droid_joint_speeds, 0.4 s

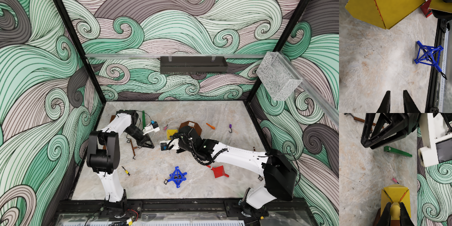R joints 53 92 61 -4 8 -60, 299 56 169, 60 56 -56, 65 5 75, 13. L joints -5 107 79 -75 42 60, 286 165 114, -22 -65 -73, -81 -30 51, 20. Camera -135 75 876, 65 -1 -76, -1 -100 1

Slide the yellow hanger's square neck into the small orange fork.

[-0.08, -0.01, -0.21, 0.42, -0.02, 0.60, 1.00, -0.03, -0.02, -0.10, -0.04, -0.35, 0.37, 0.77]
